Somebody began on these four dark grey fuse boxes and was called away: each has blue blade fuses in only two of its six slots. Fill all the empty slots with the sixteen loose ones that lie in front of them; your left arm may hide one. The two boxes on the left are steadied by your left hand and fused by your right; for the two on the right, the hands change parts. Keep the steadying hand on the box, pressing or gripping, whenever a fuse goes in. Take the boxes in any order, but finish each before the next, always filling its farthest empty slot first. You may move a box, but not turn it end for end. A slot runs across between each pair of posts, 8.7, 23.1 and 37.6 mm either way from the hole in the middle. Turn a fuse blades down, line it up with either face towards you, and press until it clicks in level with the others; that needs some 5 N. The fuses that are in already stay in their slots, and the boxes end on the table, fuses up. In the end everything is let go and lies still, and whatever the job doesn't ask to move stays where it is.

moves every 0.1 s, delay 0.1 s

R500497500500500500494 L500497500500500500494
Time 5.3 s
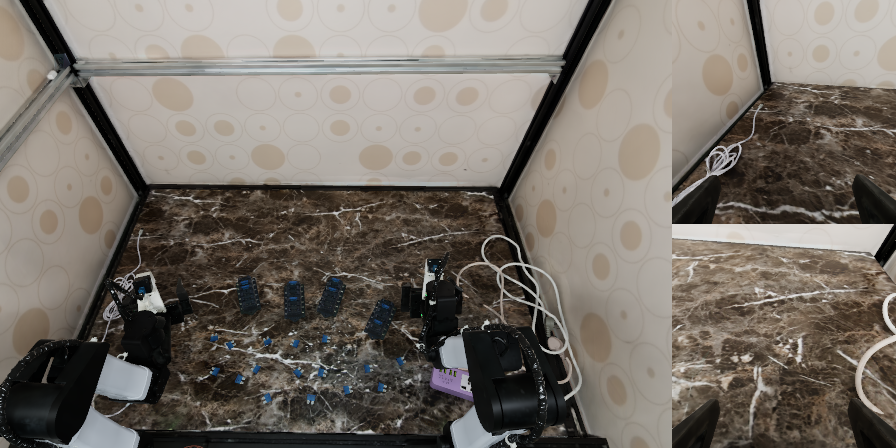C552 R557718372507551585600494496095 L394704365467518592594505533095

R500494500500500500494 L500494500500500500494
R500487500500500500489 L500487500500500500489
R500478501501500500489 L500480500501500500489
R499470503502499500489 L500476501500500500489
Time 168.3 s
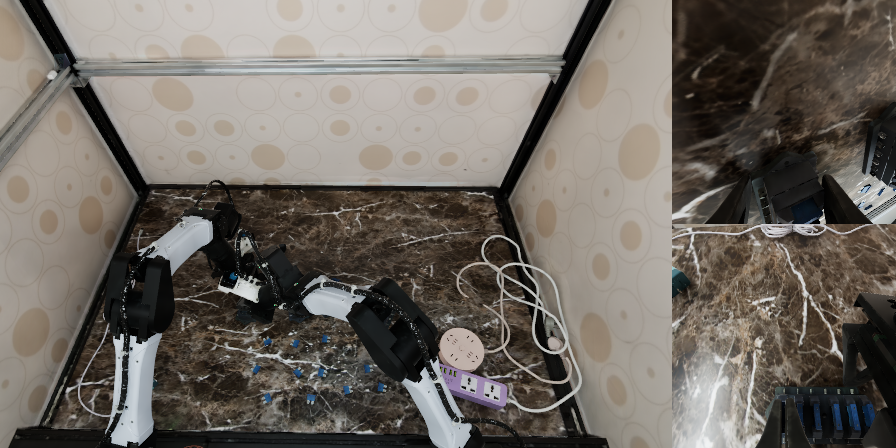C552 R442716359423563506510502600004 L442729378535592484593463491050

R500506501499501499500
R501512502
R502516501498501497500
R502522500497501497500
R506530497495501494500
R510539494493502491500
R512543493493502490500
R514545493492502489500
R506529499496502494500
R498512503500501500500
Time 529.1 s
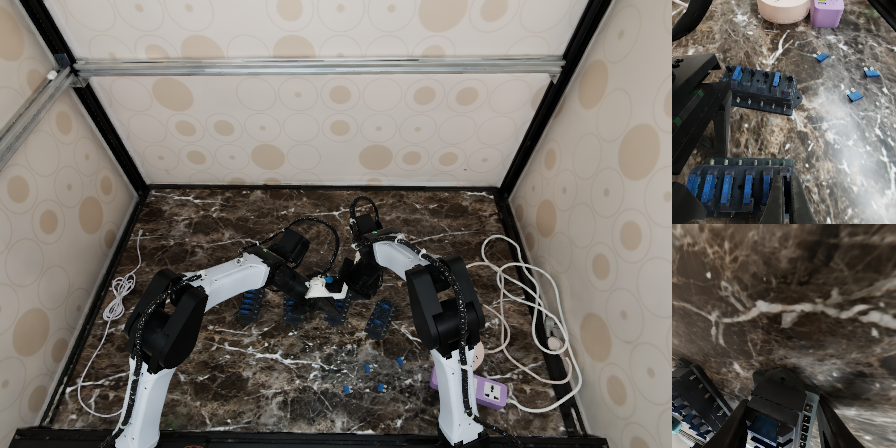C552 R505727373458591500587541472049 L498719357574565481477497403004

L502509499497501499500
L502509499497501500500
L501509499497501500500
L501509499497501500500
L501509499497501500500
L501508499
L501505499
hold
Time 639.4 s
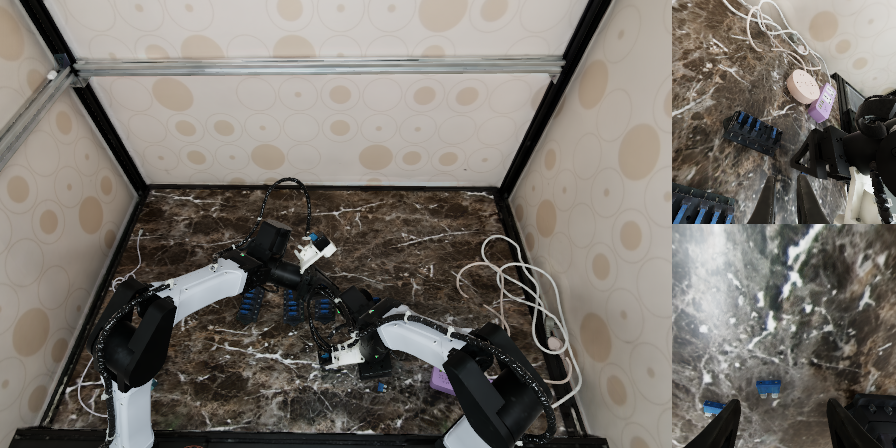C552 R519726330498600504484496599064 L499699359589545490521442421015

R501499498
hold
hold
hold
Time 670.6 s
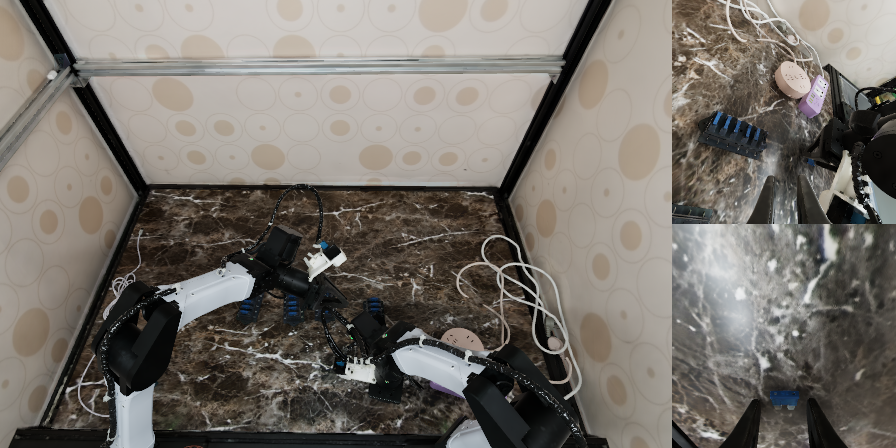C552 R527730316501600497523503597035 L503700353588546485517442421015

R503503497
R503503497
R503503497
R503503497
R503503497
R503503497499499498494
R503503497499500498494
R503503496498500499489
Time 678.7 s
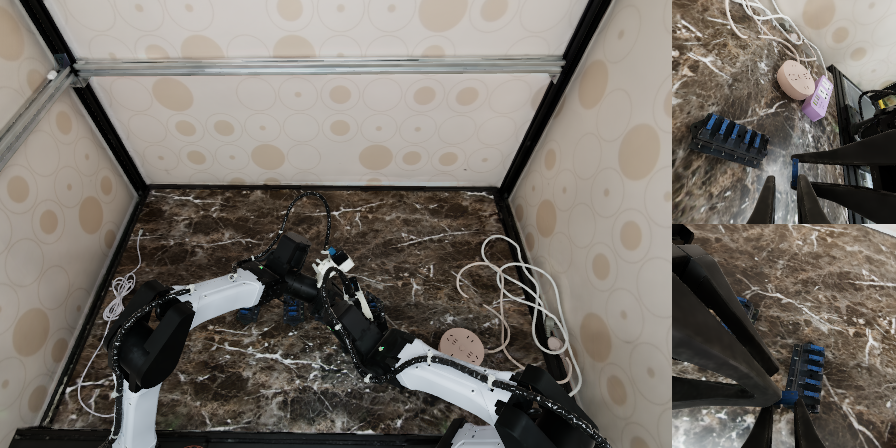C552 R513706346493569572596486523016 L507705352588546485518440422015

R496495504503500503500 L491494497
R496495504503500502500 L492494497
R497495504502500502500 L492494497
R497495503 L493494497
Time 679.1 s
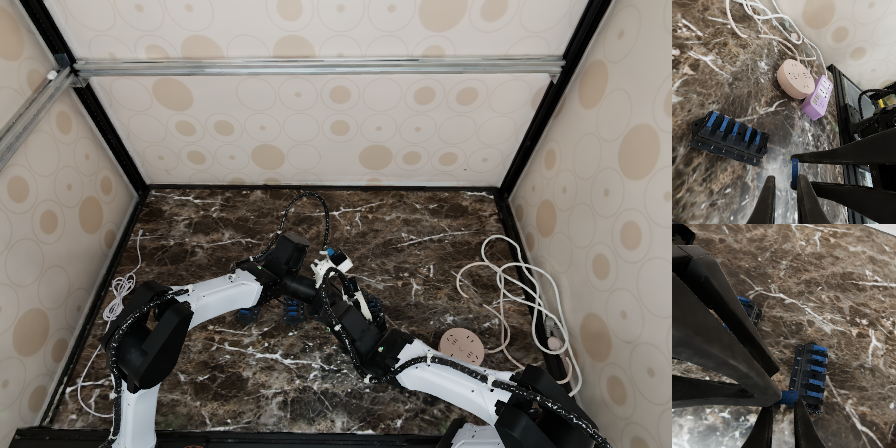C552 R512705346492569572596487523016 L507704352588545485518440422015

R497496503 L493495497
R498496503 L493495497
R498496503 L493495497
R498496503 L493495496
R498497502 L493495496
R498497502 L493495496
R498497502 L494496496
R499497502 L494496496
R499497502 L494496496
R499497502 L494496496
R499497502 L494496496
R499497502 L494496496
R499497502 L494496496
R499497502 L494496496
R499497502 L494494498
R499497502 L494491500
R499497502 L494489502
R499497502 L494487504
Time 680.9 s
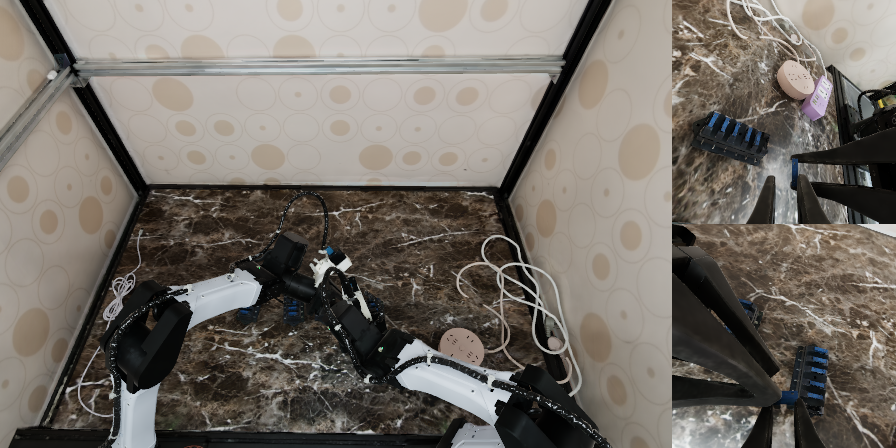C552 R512705347492569572596487523016 L506704352588545485517440422015

R499498502 L495487504
L495489502
L496490501
L496491501
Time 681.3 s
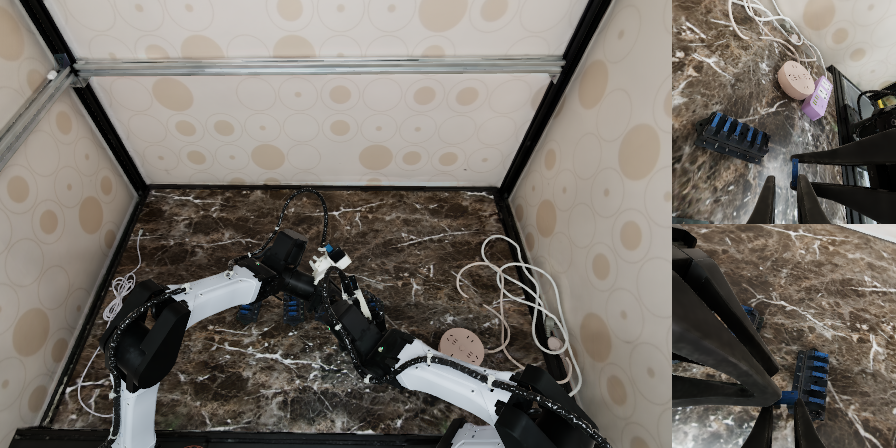C552 R511704347491567573597488523016 L506703353588546485518440422015

L496491501
L496491501
L496491501
L496491501
L496491501
L496491501
L497491501
L497491501
L497491501
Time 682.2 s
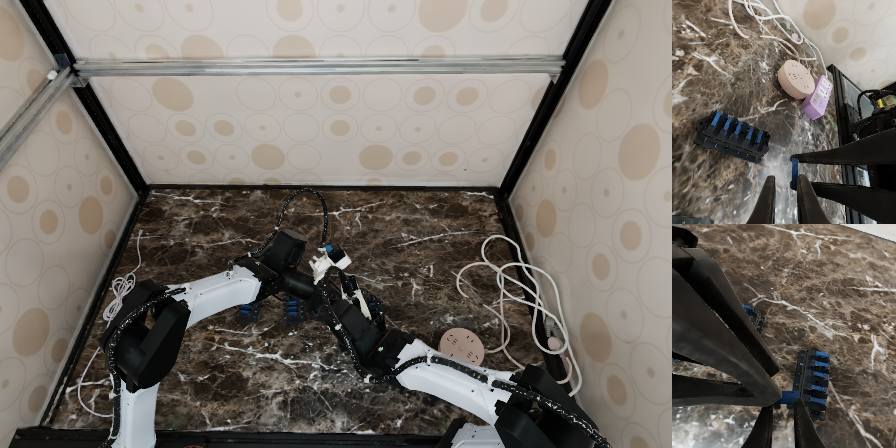C552 R511704347490568573597488523016 L505703353587546485518440422015

R502501499 L498491501
R502501499 L498492501
R503502499 L499493500
R503502498 L499493500
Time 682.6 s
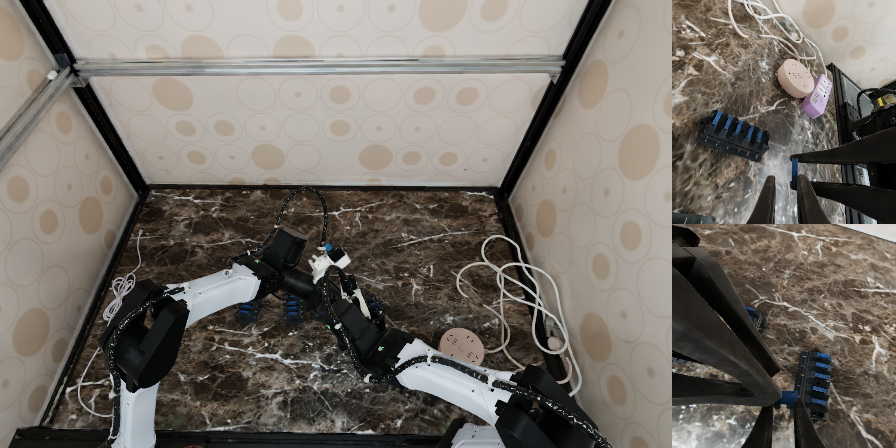C552 R511704348490567573597489524016 L505703353587547484518440422015

R504503498 L500494500
R504503498 L500494500
R504503498 L500495500
R504504498 L500495500
R504504498 L500495500
R504504498 L500496499
R504504498 L501496499
R504504498 L501496499
R509505498499503496500 L500499500
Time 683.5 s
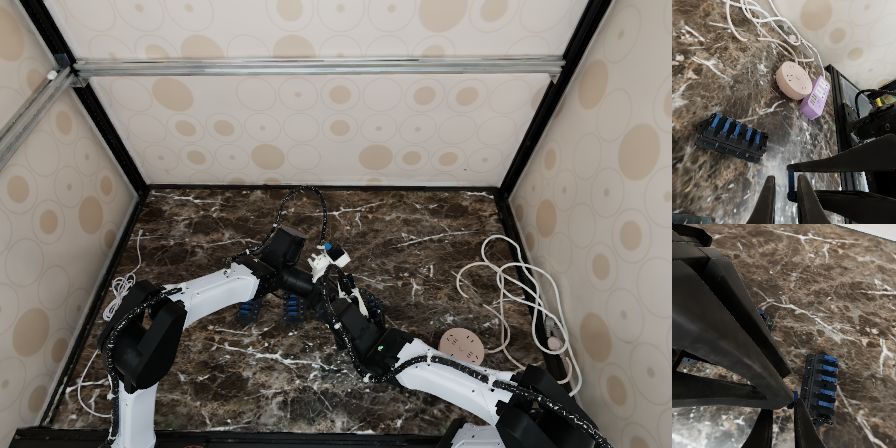C552 R508703348486567573596492526016 L505701353588546485517441421015

R513507498499504495500 L498503502
R513507498499504495500 L498504502
R513507498499503495500 L498504502
R511507498499503495500 L498504502
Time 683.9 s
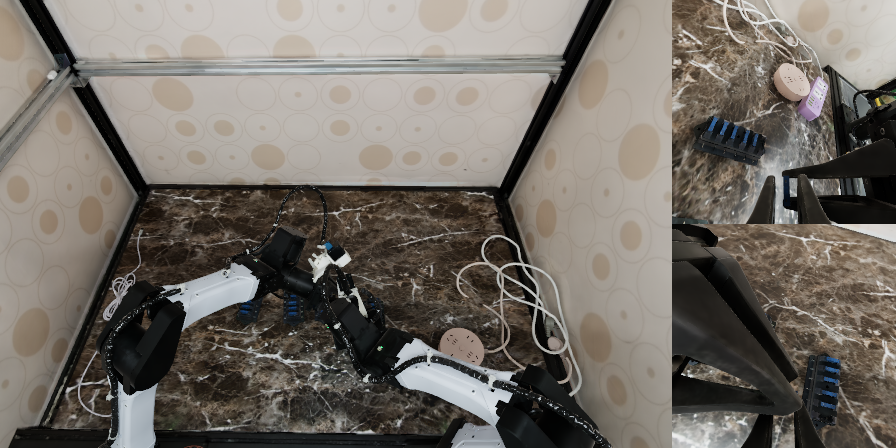C552 R508703348486567573596492526016 L506700353588545484516442420015

R509506498499502496500 L498504501
R506506498499501497500 L499504500
R505505498 L499504500
R503504498 L500503500
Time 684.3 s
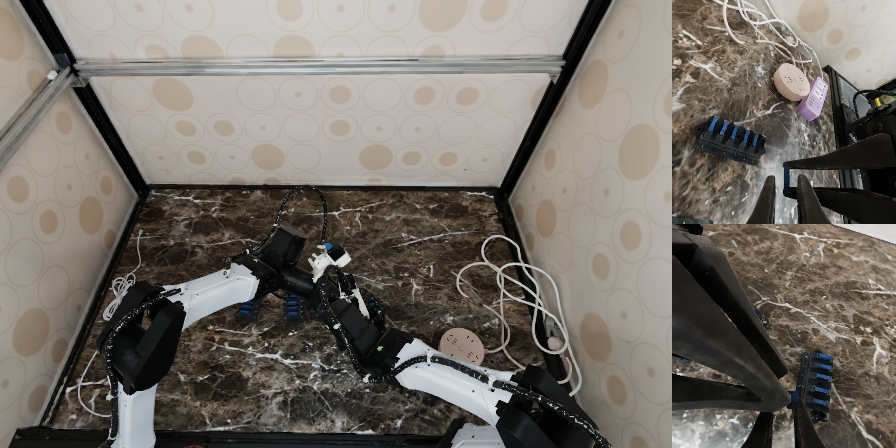C552 R510703347489567573596489524016 L506700353588545484516442420015

R501503498 L499503500
R500501499 L500503500
L500503500
L500503499
L500503500
L500503500
L500503500
L502504499
L503504499
L506506498
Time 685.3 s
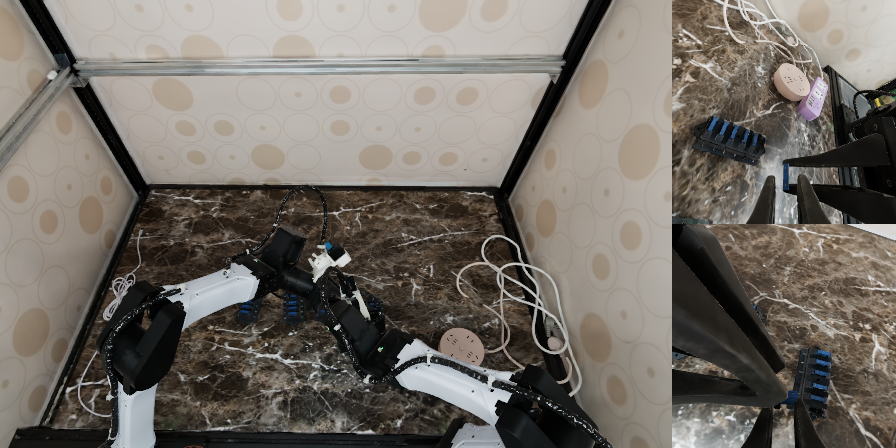C552 R511704347490568573596488524016 L506700353588545484516441421015

L508507498500499499500
L510509497
L510511495
L506514495
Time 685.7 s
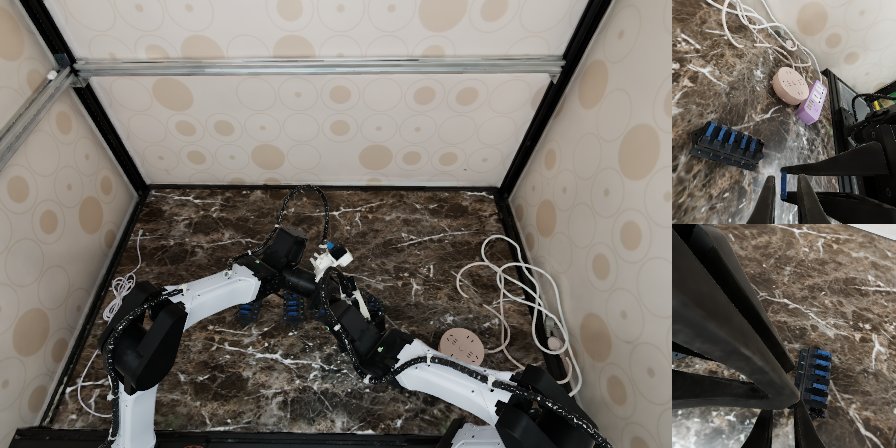C552 R511704347490568573596488524016 L507700353589544485515441421015

L503515496
L501514498
L501513498
L501512498
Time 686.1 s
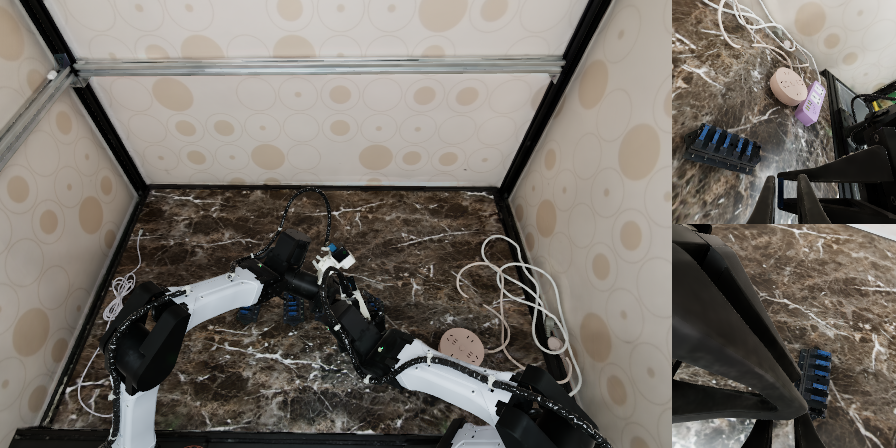C552 R511704347490568573596488524016 L508700352589543485515441421015

L500513498
L500513498
L500513498
L500511499
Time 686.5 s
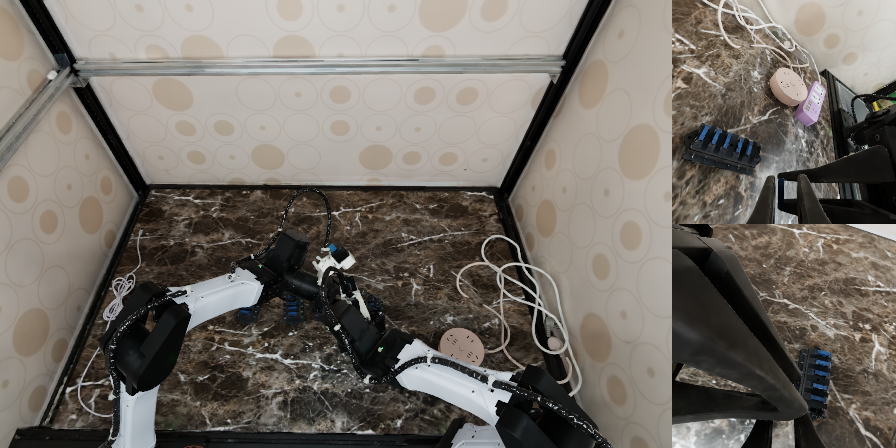C552 R511704347490568573596488524016 L509701352589543485515441421015

L500508499
R499498501 L500505498
R499498501 L500504498
R499498501 L500503497
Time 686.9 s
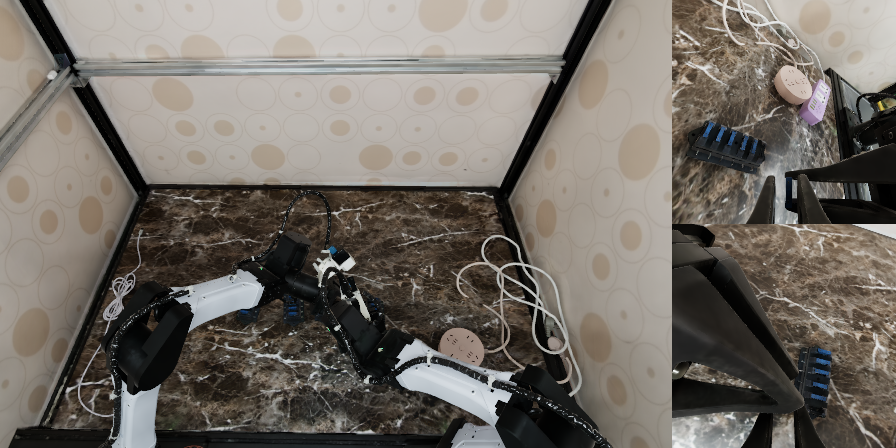C552 R511705347490569572596488525016 L509703352589544486516442420015

R499498502 L500502497
R499498502 L500502497
R499498502 L500502497
R499498501 L500502497
R499498501 L500502497
R499498501 L500502498
R499498502 L500501498
R499498502 L500502498
R499498501 L500501498
R499498501 L500501498
R499498502 L500501498
R499498501 L501502496
R499498501 L502503495
R499498501 L502503495
R499498502 L502503495
R499497502 L502502495
